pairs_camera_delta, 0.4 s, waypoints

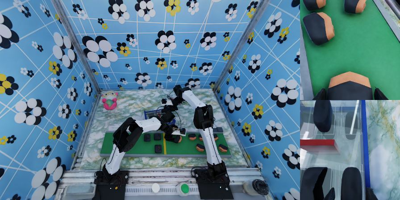R 133 81 1009, -62 59 52, -19 -76 62, 39. L 191 269 864, 66 64 38, -35 72 -60, 63. Camera 893, -1 -63 -77

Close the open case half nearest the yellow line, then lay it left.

R: position x=+1 y=-1 z=+1 rotation rx=+0.5 ry=+0.4 rz=-0.1 grip=-28 | L: rotation rx=+0.0 ry=-0.3 rz=+0.2 grip=-25
